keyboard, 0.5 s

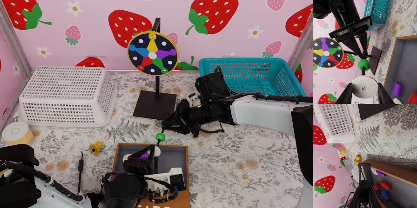R 31 592 474, -79 59 19, 53 80 -29, 14. L -13 579 360, 38 14 91, 20 95 -23, 39. Camera 714, 0 73 69, 100 0 0

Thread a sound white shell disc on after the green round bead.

R> a3 f1 s2 x14 L> a1 r1 x6
